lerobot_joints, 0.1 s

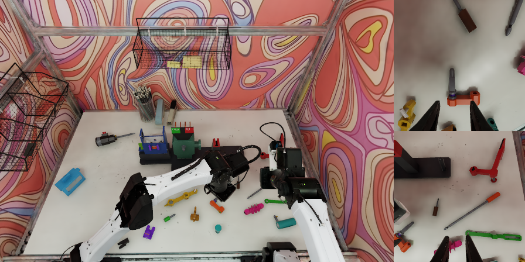R joints 0 52 50 -51 1 0, 254 -308 183, 61 -1 -79, -1 -100 0, 20. L joints -63 140 132 -74 -3 -17, 238 -144 70, 11 -11 -99, -72 -70 0, 37. Camera -129 -56 880, 64 0 -77, -1 -100 0
{"right_j1.pos": 0.2, "right_j2.pos": 52.2, "right_j3.pos": 50.3, "right_j4.pos": -50.6, "right_j5.pos": 0.9, "right_j6.pos": -0.2, "right_grip.pos": 22, "left_j1.pos": -63.4, "left_j2.pos": 139.9, "left_j3.pos": 132.3, "left_j4.pos": -73.5, "left_j5.pos": -2.5, "left_j6.pos": -16.9, "left_grip.pos": 40}

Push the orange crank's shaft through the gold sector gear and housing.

{"right_j1.pos": 0.1, "right_j2.pos": 52.3, "right_j3.pos": 50.1, "right_j4.pos": -49.6, "right_j5.pos": 0.7, "right_j6.pos": -0.1, "right_grip.pos": 23, "left_j1.pos": -63.3, "left_j2.pos": 140.3, "left_j3.pos": 132.7, "left_j4.pos": -73.9, "left_j5.pos": -2.7, "left_j6.pos": -17.1, "left_grip.pos": 41}
